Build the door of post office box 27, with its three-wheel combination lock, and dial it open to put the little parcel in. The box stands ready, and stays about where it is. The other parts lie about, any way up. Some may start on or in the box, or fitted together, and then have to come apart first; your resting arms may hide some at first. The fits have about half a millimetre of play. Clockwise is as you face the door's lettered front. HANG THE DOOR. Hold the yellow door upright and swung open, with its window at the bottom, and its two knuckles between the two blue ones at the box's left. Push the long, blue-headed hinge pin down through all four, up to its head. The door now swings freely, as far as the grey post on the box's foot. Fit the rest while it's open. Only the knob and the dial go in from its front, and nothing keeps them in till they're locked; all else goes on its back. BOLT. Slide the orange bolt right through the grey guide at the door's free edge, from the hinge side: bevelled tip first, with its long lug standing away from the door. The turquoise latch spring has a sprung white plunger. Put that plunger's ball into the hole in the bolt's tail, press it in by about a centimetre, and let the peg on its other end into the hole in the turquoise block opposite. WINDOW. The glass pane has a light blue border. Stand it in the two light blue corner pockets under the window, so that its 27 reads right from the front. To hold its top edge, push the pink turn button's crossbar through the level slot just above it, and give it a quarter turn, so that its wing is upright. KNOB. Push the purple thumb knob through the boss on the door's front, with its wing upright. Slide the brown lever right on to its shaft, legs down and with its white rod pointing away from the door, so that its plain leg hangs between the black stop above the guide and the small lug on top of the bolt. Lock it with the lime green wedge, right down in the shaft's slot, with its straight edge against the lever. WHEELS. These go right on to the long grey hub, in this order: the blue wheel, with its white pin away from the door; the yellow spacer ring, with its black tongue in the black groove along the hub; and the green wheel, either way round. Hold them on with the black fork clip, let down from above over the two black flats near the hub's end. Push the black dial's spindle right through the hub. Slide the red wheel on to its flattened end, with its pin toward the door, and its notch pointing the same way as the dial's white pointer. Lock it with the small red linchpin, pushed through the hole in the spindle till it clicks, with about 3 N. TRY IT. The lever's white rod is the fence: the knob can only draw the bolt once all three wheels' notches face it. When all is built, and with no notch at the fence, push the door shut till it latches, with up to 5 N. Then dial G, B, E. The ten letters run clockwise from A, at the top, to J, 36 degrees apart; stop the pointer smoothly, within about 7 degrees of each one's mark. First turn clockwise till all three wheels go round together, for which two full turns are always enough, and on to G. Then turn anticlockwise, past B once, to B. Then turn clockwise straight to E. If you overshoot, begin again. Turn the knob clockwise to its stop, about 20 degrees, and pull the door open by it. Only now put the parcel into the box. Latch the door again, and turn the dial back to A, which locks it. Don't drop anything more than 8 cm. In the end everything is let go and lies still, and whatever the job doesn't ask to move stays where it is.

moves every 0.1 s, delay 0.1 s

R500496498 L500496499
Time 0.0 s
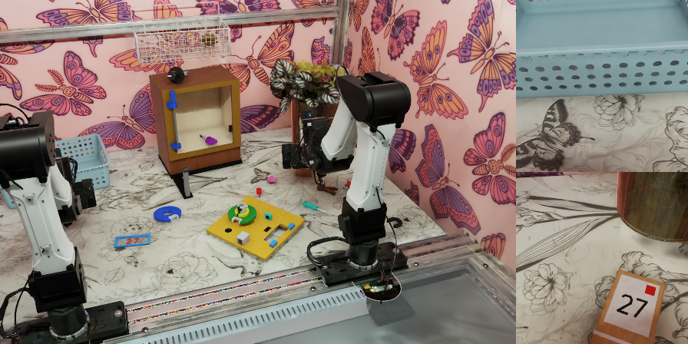C531 R532655540489540591599499512093 L379657490460540583591504542094

R500491497 L501491497
R501481493 L503480494
R503471491 L505469492501501500500
R505465487498499499500 L506463489499502500500
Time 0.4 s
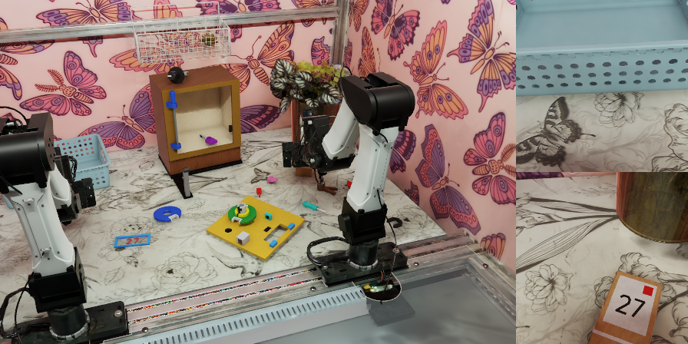C531 R532652539489539591599499513093 L379655488460540583591504542094

R505465484495499498500 L507463486496503500500
R504469481490497497500 L511468485491506499500
R503475479487496496500 L515475483487508498500
R503482475483495495500 L520481481483511497500
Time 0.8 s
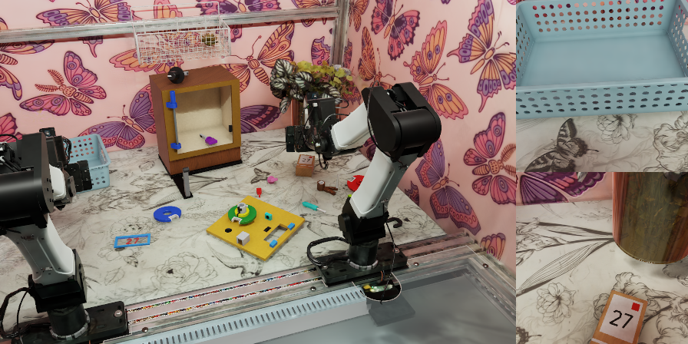C531 R533638535488538592599499513093 L381640485462538584592505539094

R503487472481494494500 L523485479481513497500
R504486469480494493500 L526484477480515497500
R504483468480493493500 L529481476479516497500
R505481465479493493500 L531478474478517496500
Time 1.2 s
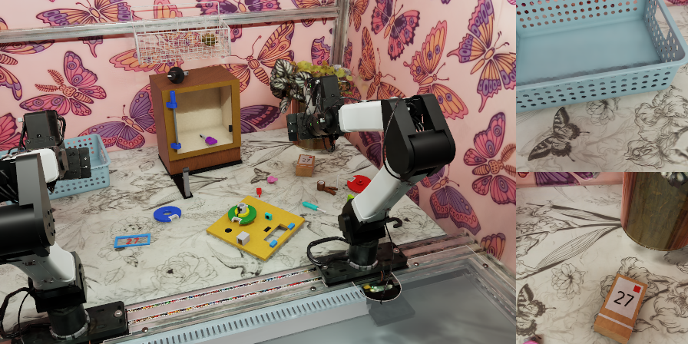C531 R533629528485550585598498519093 L386631480471550582596508529094

R506479463478492493500 L532476472478517496500
R507478460478492493500 L535475469478519496500
R507476457477492493500 L536475466477520496500
R506476454476491493500 L536475465476520496500
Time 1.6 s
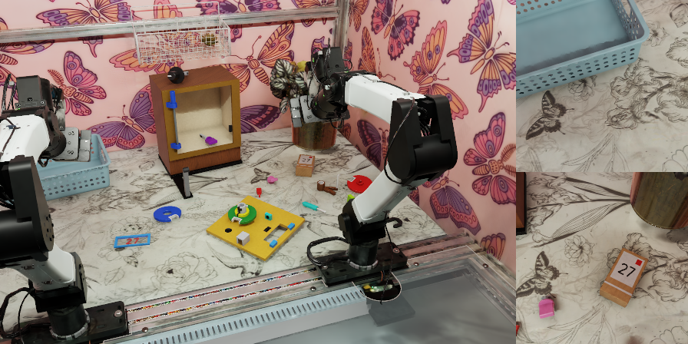C531 R534619521482564575597497526093 L393618474484563576599510513094

R507477453475491492500 L537474464475520496500
R508478452474491492500 L538474462474521495500
R508479450474491492500 L538474460474520495500
R508481452475492493500 L534478460476518495500
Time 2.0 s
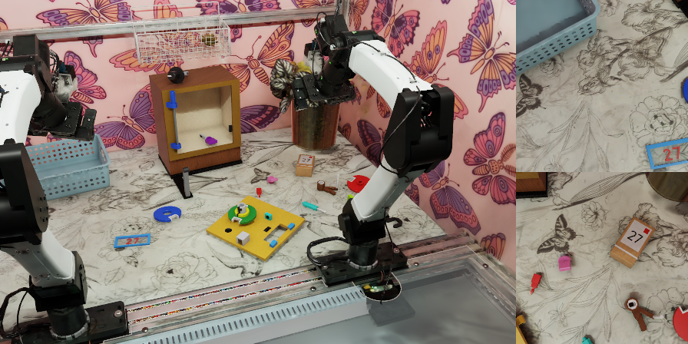C531 R534606512480577561594497534093 L402605468498576565599508493094

R508485453477492493500 L531482461477517496500
R507492460480494494500 L524490465481513496500
R507496466484495495500 L519494471485510497500
R505500474488496497500 L513501477489507497500
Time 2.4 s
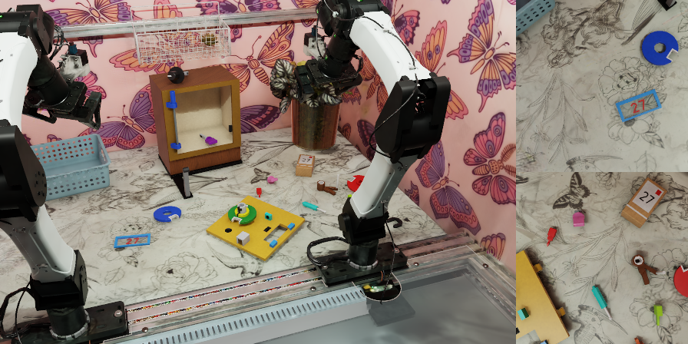C531 R536599503481586546592499539093 L410597461508586551597504478094

R504501481492497498500 L509501484493505498500
R502501487495498499500 L506501490496503498500
R501500491497498499500 L505499494498502498500
R501499493 L505498496
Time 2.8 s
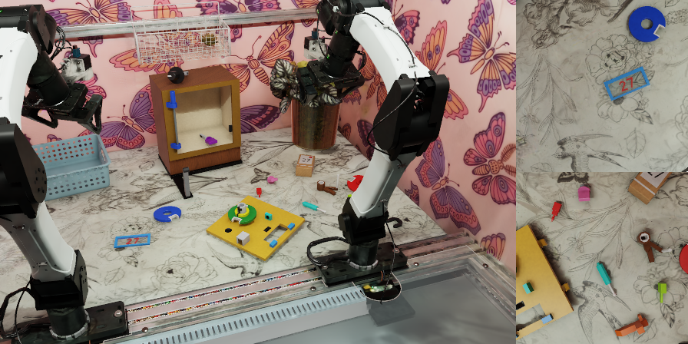C531 R537600499482590540591500541093 L411598457510589544597501474094

R501498494 L505498496
R501498495 L504498497
R500498496 L503499498
R500500498 L502499499
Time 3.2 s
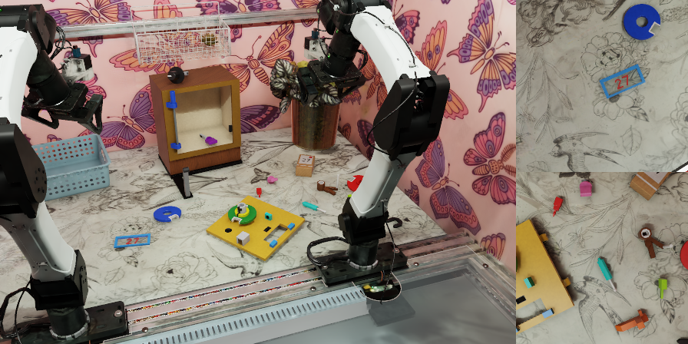C531 R537599498482590539591500542093 L412598456512589543596500473094

hold
hold
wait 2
R497502503499502501494
R493505504498503501494
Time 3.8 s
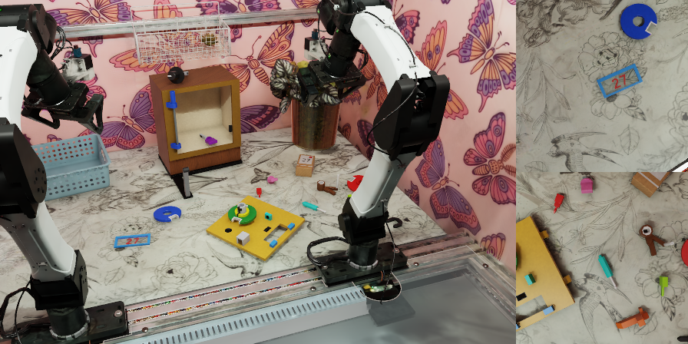C531 R537599497482591538591500543091 L412597456513589543596499473094

R486511508495507503500
R480517511493510504500
R474525514490515505500
R470531515489518505500
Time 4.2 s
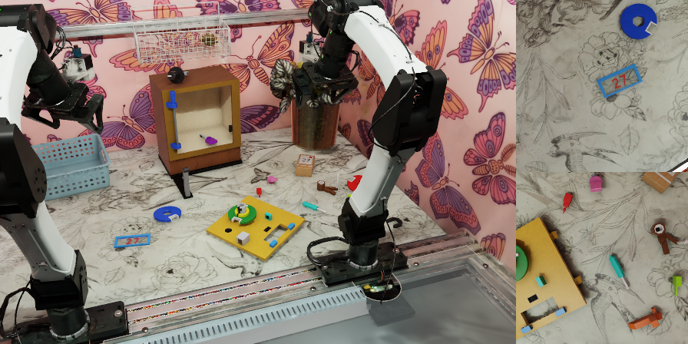C531 R532602498481592533592505539088 L412597456513589543596499473094

R475526513491517504500
R474526511492519503500
R473527509492520502500
R475528507492518501500
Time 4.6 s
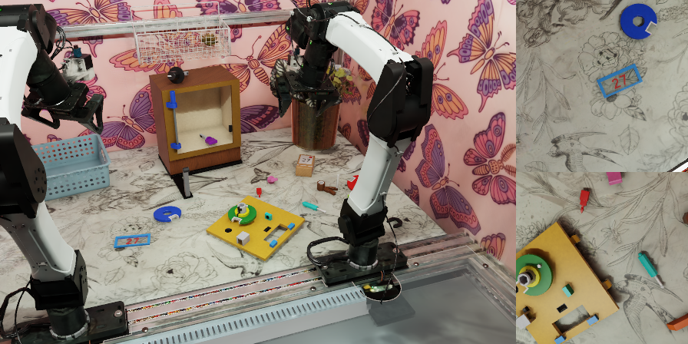C531 R522611501481595524596513525088 L412597456513589543596499473094

R475531505492520500500
R475532504493521500500
R475531502493520499500
R475533500493520498500
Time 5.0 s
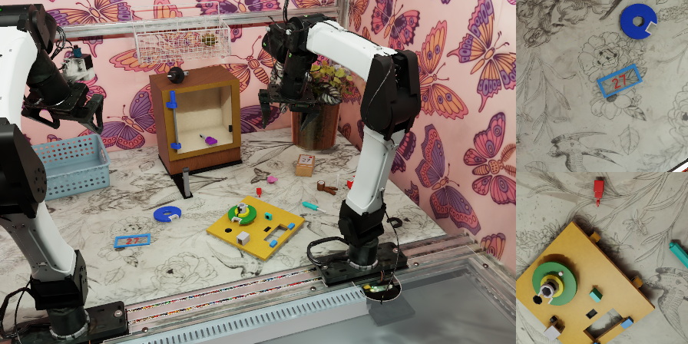C531 R512620501483597516598515510088 L412597456513589543596499473094

R475535498494521497500
R476534495495520497500
R477536493495521496500
R478536492496522495500
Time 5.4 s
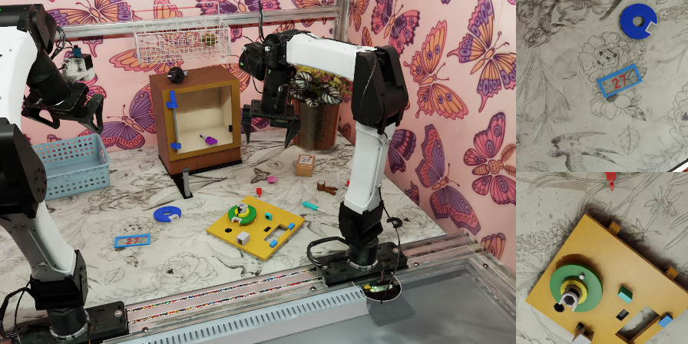C531 R504628498487599511599514496088 L412597456513589543596499473094

R480537491496521494500
R481538488497522494500
R484538487498522493500
R486536486499520493500
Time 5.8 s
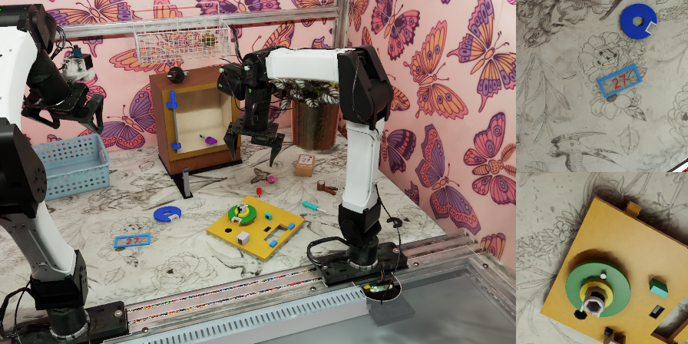C531 R495640493492600506597509477088 L412597456513589543596499473094

R492527492500517494500
R495523494501515494500
R498521494502513494500
R500522493501511494500
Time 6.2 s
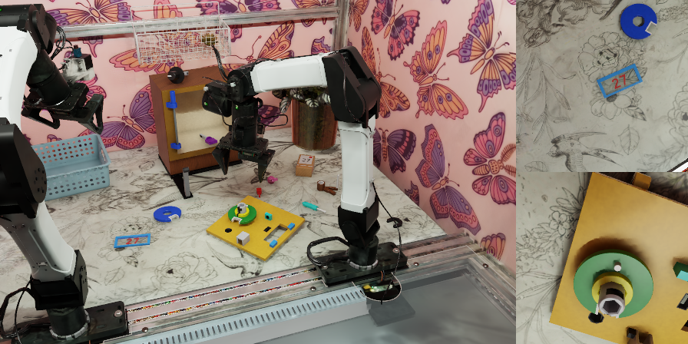C531 R490646490496600505594506465088 L412597456513589543596499473094

R502521492501510494500
R503518495501509494500
R504515497502507494500
R504514497502506494500
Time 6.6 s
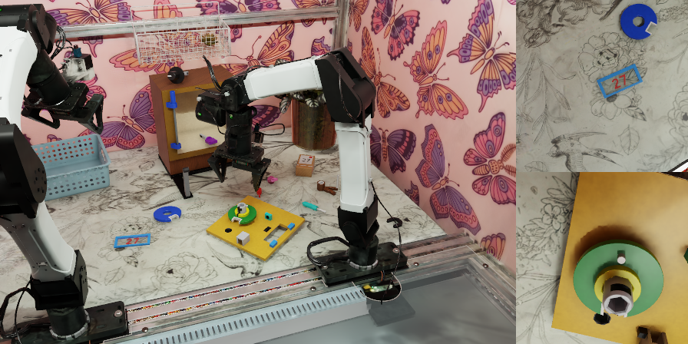C531 R488650487497600504591504459088 L412597456513589543596499473094

R506514497502506494500
R506515496501506494500
R507515496501505493500
R507513498501504493500
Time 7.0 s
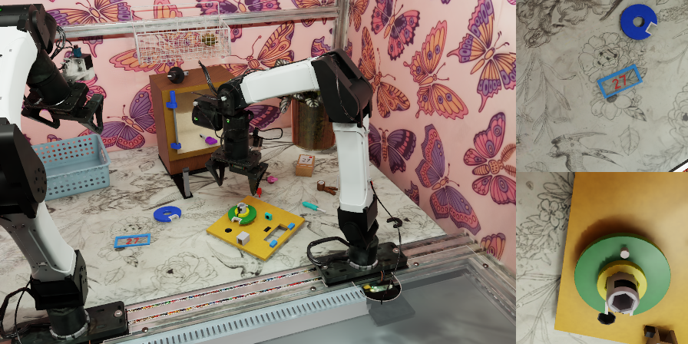C531 R487652486498600504589503456088 L412597456513589543596499473094

R508511499502503494500
R509509501502502495500
R509508501502502495500
R510507501502502495500
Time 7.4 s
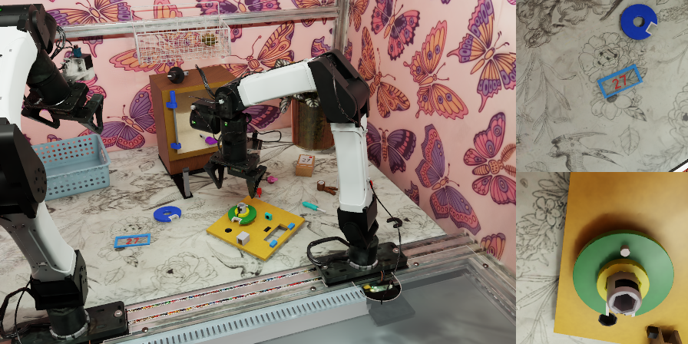C531 R486653485499600504589503454088 L412597456513589543596500473094

R510507501502502494500
R509506500502501495500
R506504500501501496500
R504503499
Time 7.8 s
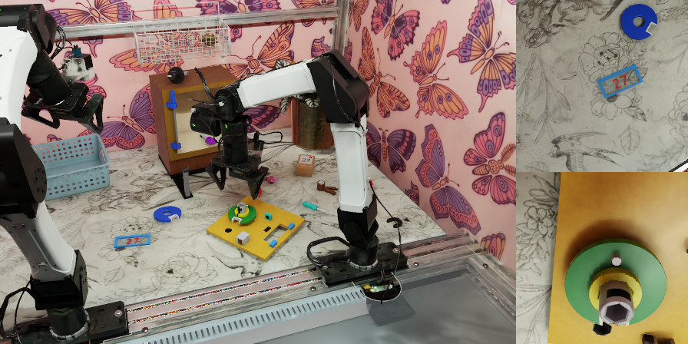C531 R488654486502600505588501453088 L412597456513589543596500473094

R503501500
R502500499
R502500499
hold
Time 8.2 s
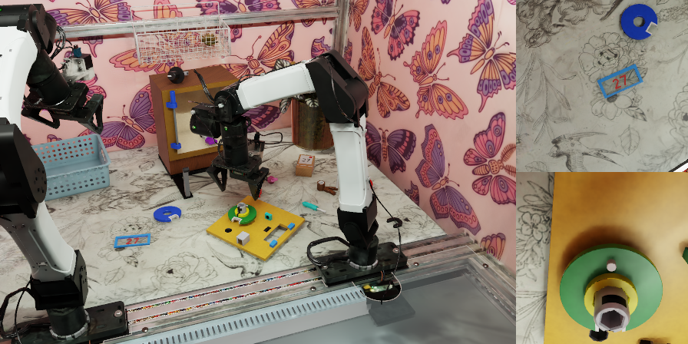C531 R489655486504600506588500453088 L412597456513589543596500473094

hold
hold
hold
hold
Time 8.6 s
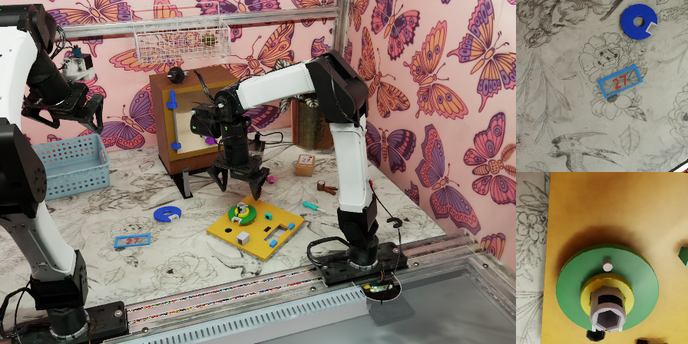C531 R489655486504600506588499453088 L412597456513589543596500473094

R499502500
R500505501499499501500
R500512501
R499519501
R496524502
R494524503500499504500
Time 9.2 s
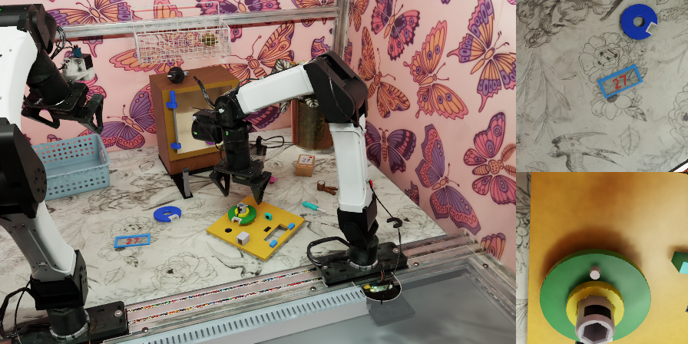C531 R491659485507600504588496453088 L412597456513589543596500473094

R493519504500499505500
R492515505500499505500
R491513506500499505500
R492512505500499504500
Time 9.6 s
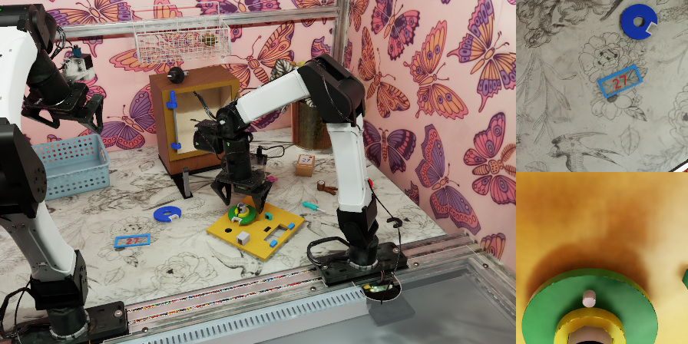C531 R491665485507600504589496454088 L412597456513589543596500473094

R494511503500499504500
R494510503500500504500
R495510503500500504500
R494509503500500504500
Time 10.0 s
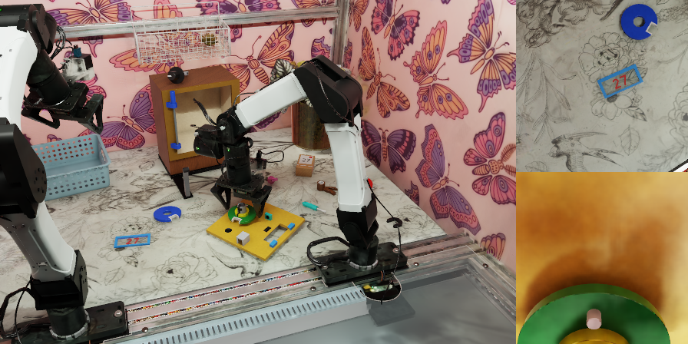C531 R491668485506600504589497454088 L412597456513589543596500473094

R495507503500500504500
R494506503500500503500
R495504503499500503500
R495503503499500503500
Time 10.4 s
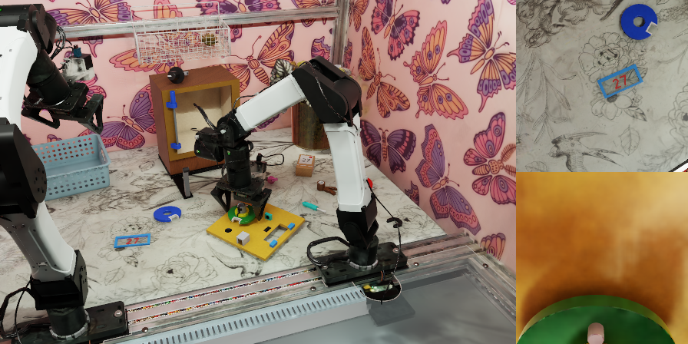C531 R491670485506600505589497454088 L412597456513589543596500473094

R495501502499500503500
R495501502500499504500
R495501502500499503500
R495501502500499503500
